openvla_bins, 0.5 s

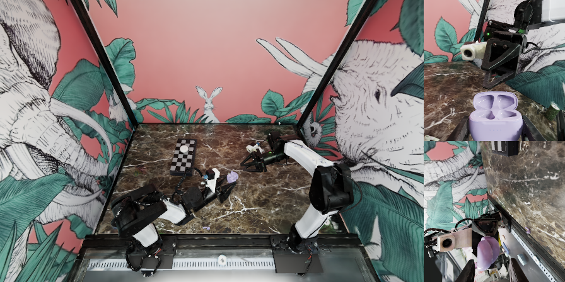R 147 115 777, -92 36 16, 37 69 62, 33. L 78 172 747, 83 -48 30, 51 41 -76, 49. Camera 880, 1 -63 -77

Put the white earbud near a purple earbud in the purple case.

116 136 165 156 161 73 92 128 129 129 128 128 128 20
